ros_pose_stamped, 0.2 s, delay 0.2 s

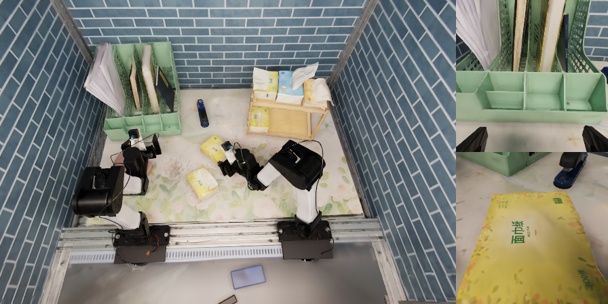R 320 -8 25, 66 57 -48, 66 -75 1, 70. L 368 324 118, 97 10 -21, 11 -99 2, 93. Camera -197 8 966, 50 -3 -86, -4 -100 2
right_pose: {position: {x: 0.3204, y: -0.0083, z: 0.0252}, orientation: {x: -0.805, y: -0.306, z: -0.478, w: 0.175}}
right_gripper: {position: 0.0697}
left_pose: {position: {x: 0.3683, y: 0.3238, z: 0.1178}, orientation: {x: -0.776, y: -0.048, z: -0.629, w: 0.028}}
left_gripper: {position: 0.0928}

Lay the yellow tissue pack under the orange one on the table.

right_pose: {position: {x: 0.3225, y: -0.0016, z: 0.0178}, orientation: {x: -0.799, y: -0.313, z: -0.478, w: 0.186}}
right_gripper: {position: 0.0928}
left_pose: {position: {x: 0.3683, y: 0.3238, z: 0.1179}, orientation: {x: -0.776, y: -0.048, z: -0.629, w: 0.028}}
